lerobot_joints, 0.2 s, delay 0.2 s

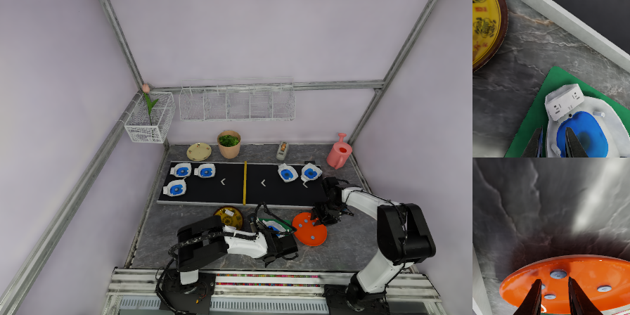R joints 10 103 59 -50 -17 79, 274 -210 26, -9 28 -96, -94 -33 -1, 25. L joints -72 103 55 -30 -40 -100, 202 27 40, 64 6 -76, 43 -85 30, 21. Camera -100 89 894, 64 8 -76, 9 -100 -3
{"right_j1.pos": 9.7, "right_j2.pos": 102.5, "right_j3.pos": 59.3, "right_j4.pos": -49.7, "right_j5.pos": -16.7, "right_j6.pos": 79.1, "right_grip.pos": 28, "left_j1.pos": -71.9, "left_j2.pos": 102.6, "left_j3.pos": 54.6, "left_j4.pos": -30.3, "left_j5.pos": -40.3, "left_j6.pos": -100.4, "left_grip.pos": 23}

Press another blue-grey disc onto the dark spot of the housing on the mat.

{"right_j1.pos": 10.0, "right_j2.pos": 104.1, "right_j3.pos": 57.9, "right_j4.pos": -48.5, "right_j5.pos": -16.5, "right_j6.pos": 79.0, "right_grip.pos": 27, "left_j1.pos": -72.1, "left_j2.pos": 104.4, "left_j3.pos": 53.9, "left_j4.pos": -30.0, "left_j5.pos": -39.9, "left_j6.pos": -100.8, "left_grip.pos": 23}
